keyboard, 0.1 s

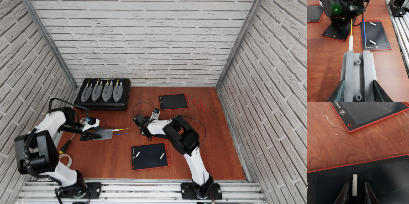R 26 889 536, 33 66 68, 91 -4 -41, 22. L -286 755 388, 82 58 5, 7 -1 -100, 42. Camera 910, 1 78 63, 100 -1 0

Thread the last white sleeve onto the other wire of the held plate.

L> x42
